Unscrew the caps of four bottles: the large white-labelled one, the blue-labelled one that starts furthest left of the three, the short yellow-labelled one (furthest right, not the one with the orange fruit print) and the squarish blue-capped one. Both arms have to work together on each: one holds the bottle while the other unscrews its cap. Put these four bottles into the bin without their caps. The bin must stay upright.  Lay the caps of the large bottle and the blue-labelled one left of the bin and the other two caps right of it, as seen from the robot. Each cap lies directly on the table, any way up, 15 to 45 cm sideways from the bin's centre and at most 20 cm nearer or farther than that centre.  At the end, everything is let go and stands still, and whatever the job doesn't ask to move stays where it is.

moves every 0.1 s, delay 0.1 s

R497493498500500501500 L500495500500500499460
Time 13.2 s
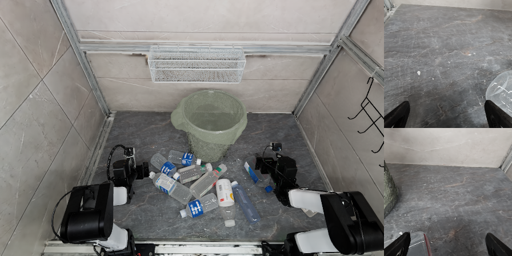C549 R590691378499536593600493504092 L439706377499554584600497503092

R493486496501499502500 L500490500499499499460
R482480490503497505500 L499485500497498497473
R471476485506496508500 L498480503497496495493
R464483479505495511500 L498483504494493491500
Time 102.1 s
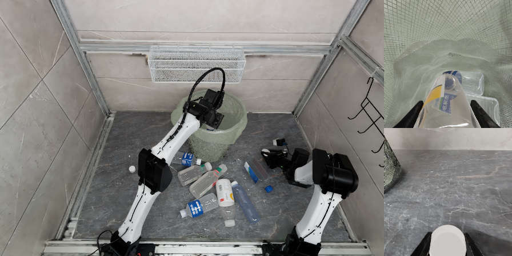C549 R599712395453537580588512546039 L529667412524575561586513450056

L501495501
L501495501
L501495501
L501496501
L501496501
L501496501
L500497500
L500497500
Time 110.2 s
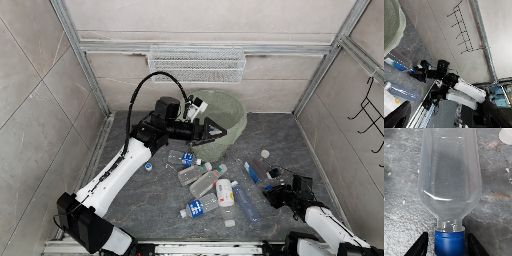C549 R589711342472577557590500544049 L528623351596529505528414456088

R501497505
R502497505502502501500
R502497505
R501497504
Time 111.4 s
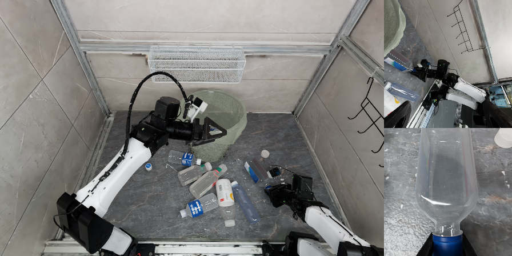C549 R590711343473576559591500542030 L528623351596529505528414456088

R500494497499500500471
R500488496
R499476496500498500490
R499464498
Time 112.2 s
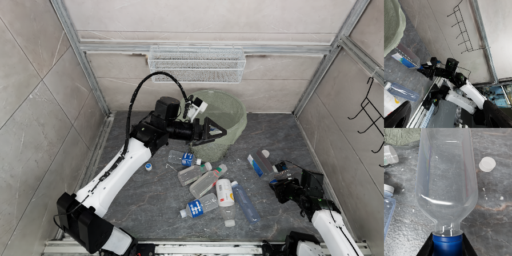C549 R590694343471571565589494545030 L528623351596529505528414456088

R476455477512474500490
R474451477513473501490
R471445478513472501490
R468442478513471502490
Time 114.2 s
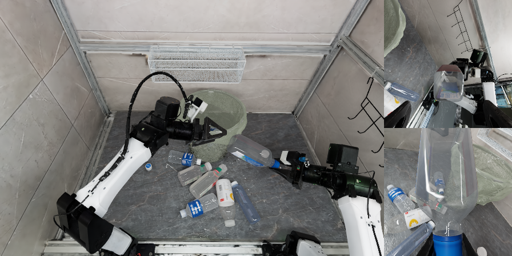C549 R571645336424542550538467586030 L528623351596529505528414456088

hold
hold
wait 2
R494498503 L510501497
R488495504 L517501495
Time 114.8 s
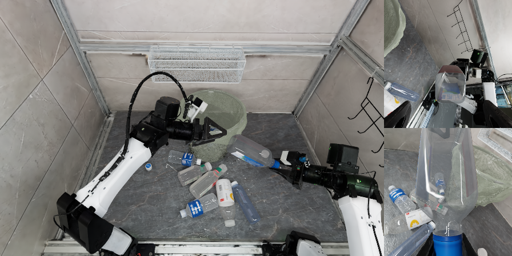C549 R571644336423542549537467587030 L528623351596529505528414456088

R489495505 L518501495
R495496509501504499490 L517505497
R499498511500506498490 L515508501
R498499511500506498490 L514511502
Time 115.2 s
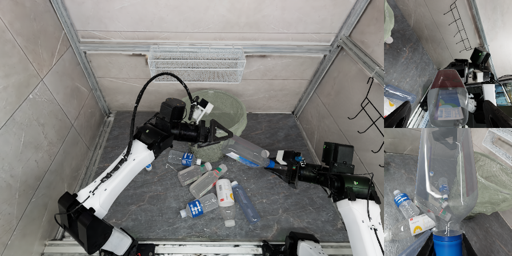C549 R566642335421540546534467588030 L533622348596528504526415455088

R499500510500506498490 L513514503
R501499511501506498490 L512516504497498502500
R502500511501506498490 L512518504497498502500
R501500510501505498490 L513519503497499502500
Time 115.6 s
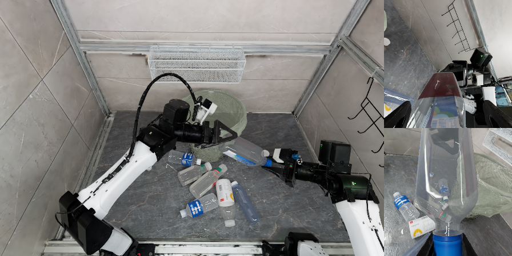C549 R563641336421541545534468588030 L536621347596526505526415453088

R500500510501505498490 L513521504497499503500
R502500510501505498490 L510520505496499503500
R504500510501506498490 L508520506496498503500
R506501510501506498490 L507519507496498503500
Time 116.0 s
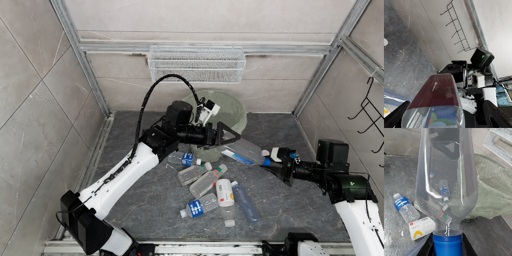C549 R562641336421541545534468588030 L538621346596526505525416453088

R505501509501505498490 L506519506496499503500
R505501508502505498490 L506519506496499503500
R505501508502504498490 L506519506496499503500
R504501507502504498490 L505517505496499503500
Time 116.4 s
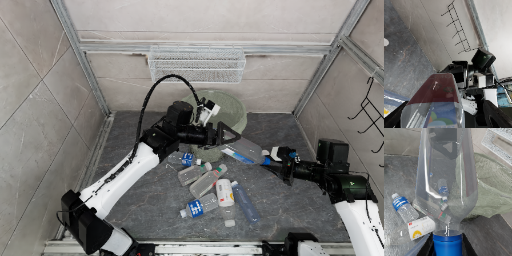C549 R563641337422541547536468588030 L538622347596527506526416453088

R503501504501502498490 L503511503497499502500
R502501503 L501504501
hold
hold
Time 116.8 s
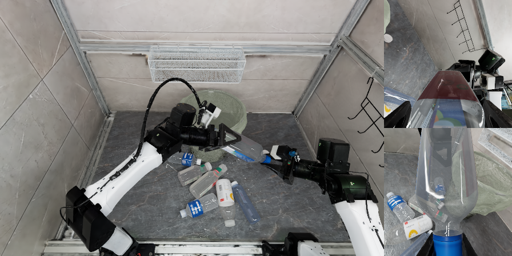C549 R563641338424542549538466586030 L539626348595529506529415457088

hold
hold
L500499499501501500460
L499499499501501500460
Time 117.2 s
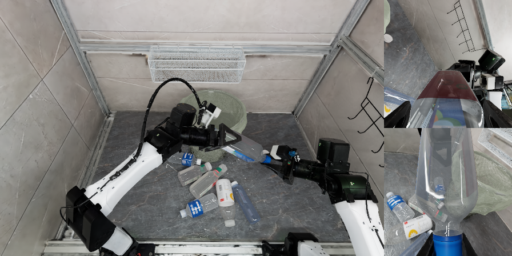C549 R563641338424542550538466586030 L539626348595529506529415457079

L500499499501501500460
L499499499500500500460
L499499499500500500460
L499499499500500500460
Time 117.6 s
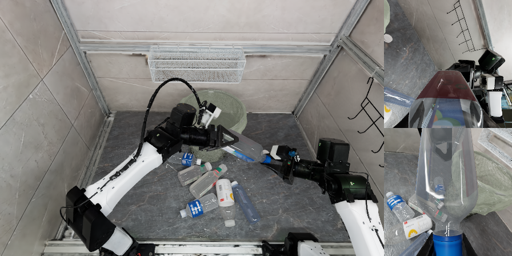C549 R563641338424542550538466586030 L539626348595529506529415456055

L499499499500500500460
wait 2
R499499499506503499490 L499499499494497502490
R500500500512506497490 L499500499487494504490
R500500501518508495490 L499500500480492505490
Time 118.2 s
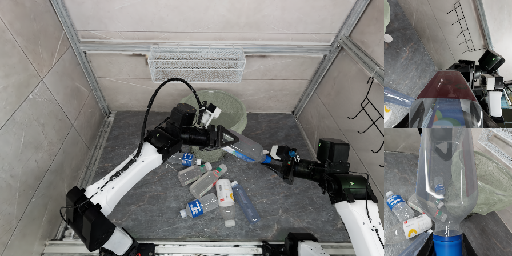C549 R563641338425542551538465586030 L539627348595530505529414458055

R501498504522510495490 L500499501476489506490
R502498507523510494490 L500498504475487507490
R502499509523511494490 L500500506474486507490
R503498509523511495490 L500500507474486507490
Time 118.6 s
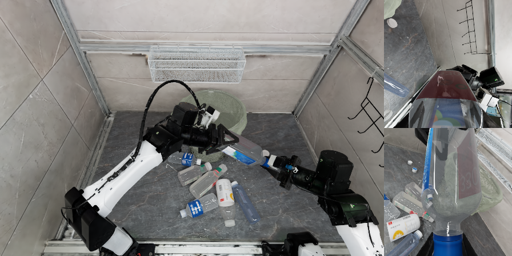C549 R563641336431534564541445573030 L539627347593537505537410477055

R503498510522511495490 L500501507474486507490
R505498509522512495490 L501500507474486507490
R506497508523512495490 L501499507475486507490
R507497508524513495490 L501499506475486507490
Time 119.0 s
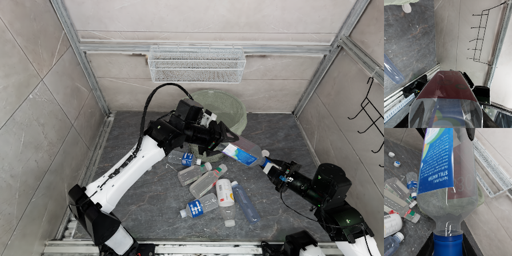C549 R563641337439524576542429556030 L539628347589546505546411504055

R507497507524513495490 L501498506476486506490
R507496507524513495490 L500498506476486506490
R508495506524513495490 L501497506476486506490
R508494506524513495490 L501497505476486506490
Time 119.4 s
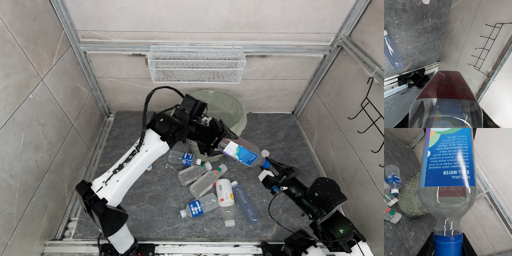C549 R564642338448510585541416535030 L538629348584554503551419530055

R507494505524512496490 L502497504476486505490
R506494504524512496490 L501498503476486505490
R506494503525512496490 L502498503475486505490
R515497499519509497490 L498495504482490503490
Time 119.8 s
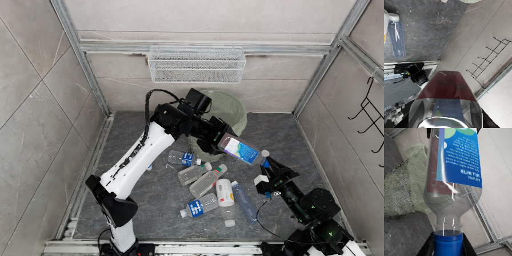C549 R564643339457494590538408512030 L538630348579561500552433553055

R525502495512507499490 L494493504488493501490
R524506496505504499490 L488489508499496500490
R515511500500501497490 L483491509505498501490
R501523510491499490490 L475490515512498503490
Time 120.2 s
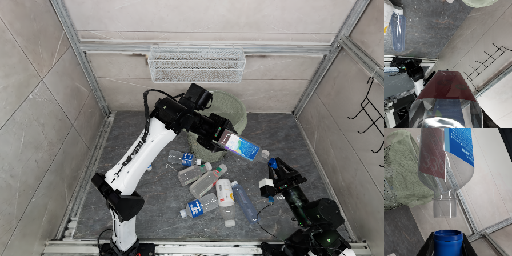C549 R571642338464483592536407497030 L537627349579561500549437560055

R496528517486500486490 L469488519518499505490
R493528521484501484490 L465479521524500504490
R495523522485502484490 L463473521527501504490
R498521521487503483490 L464473521528501505490
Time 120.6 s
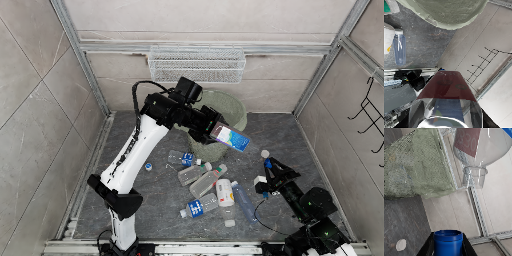C549 R570651343463504593521403513030 L529623357577562511550429549055

R501520521488504483490 L464472521529501505490
R503522521488504483490 L467474523529501506490
R506524521487505483490 L469477525529501507490
R510527520487505483490 L474479528530502508490
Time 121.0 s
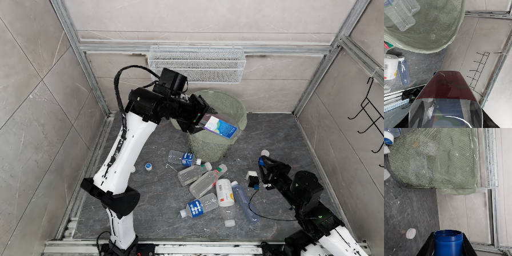C549 R569659349465527590503405530030 L520616365575560527553420528055

R513528520487506482490 L479484532529503509490
R517531519488506482490 L485490536529504511490
R519532519487506482490 L491496541529505512490
R521533518487505482490 L499508545528506515490
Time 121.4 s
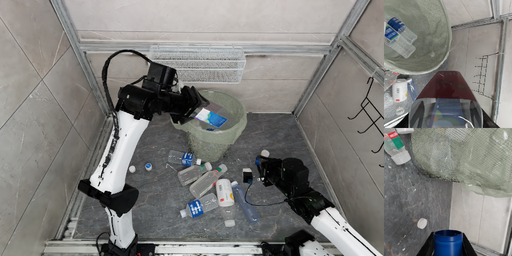C549 R571671356474549583487413547030 L514611373572557540560420505055

R522531518488505481490 L504515547526506516490
R523530518488504481490 L511521546525506518490
R524532517487503481490 L516524544524507519490
R526530515487503481490 L520527541522507520490
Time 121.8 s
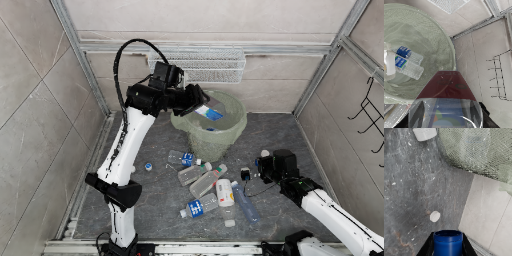C549 R576682361486566574473426562030 L515616384566557548571432483055

R526529513487503481490 L525528536521508521490
R520519509491503485490 L519519527517505516490
R521518507491503485490 L517516525517505515490
R522518506490503484490 L516515525517505515490
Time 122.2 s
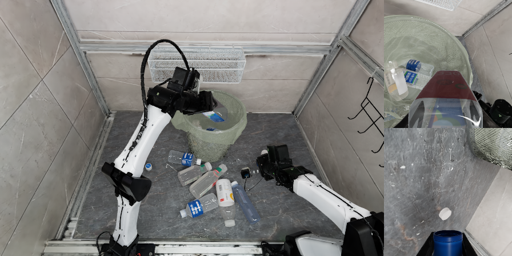C549 R581691365498577564463440571030 L522627392560563550580450467055

R522517506491503485490 L516516524515504513490
R523519504490503485490 L518526526513505514490
R524519502489503485490 L516531526512505515490
R524518502489503485490 L515532526511505515490
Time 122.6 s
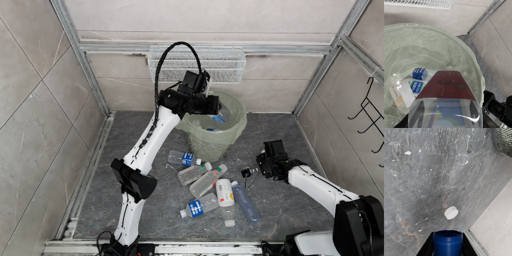C549 R585696368507583556457452577030 L528634396555564554583465457055

R524520501489503484490 L513539526509506516490
R523521499489503484490 L511541525507506515490
R522521498489503485490 L508535523507506514490
R521518498491503486490 L507526520507505511490
